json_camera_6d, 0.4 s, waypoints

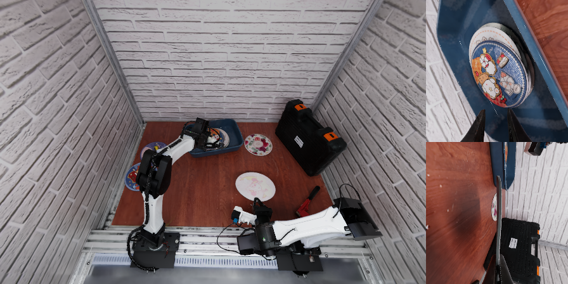R 187 250 730, 1 -52 85, 1 -85 -52, 2. L -32 -11 982, 25 1 97, -30 95 7, 26. Camera 886, 1 -63 -78
{"right": {"position": [0.187, 0.250, 0.730], "rotation": [-1.000, -0.010, 0.003, 0.007, -0.852, -0.523], "gripper": 0.002}, "left": {"position": [-0.032, -0.011, 0.982], "rotation": [0.919, 0.312, -0.243, -0.305, 0.950, 0.066], "gripper": 0.026}}

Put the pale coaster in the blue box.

{"right": {"position": [0.163, 0.229, 0.737], "rotation": [-0.997, 0.013, -0.082, 0.032, -0.849, -0.527], "gripper": 0.000}, "left": {"position": [-0.045, -0.002, 0.978], "rotation": [0.979, 0.046, -0.199, -0.049, 0.999, -0.010], "gripper": 0.027}}
